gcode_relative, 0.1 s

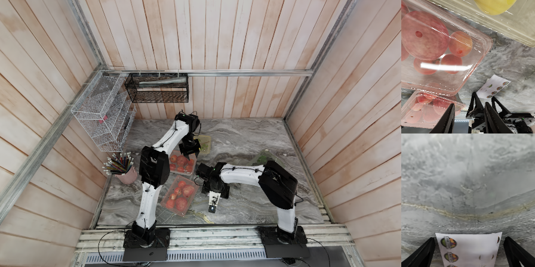R 196 -13 13, 0 0 -100, 25 97 0, 87. L 350 101 130, -19 -15 -97, 27 -96 9, 36. Camera -123 67 901, 64 -1 -77, -2 -100 0

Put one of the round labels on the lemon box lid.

T1 G91 G1 X0.0 Y-0.6 Z0.0 A-0.3 B-0.1 C0.1 S72.0
T2 G91 G1 X-3.1 Y-7.0 Z-1.9 A0.0 B0.3 C0.4 S34.6
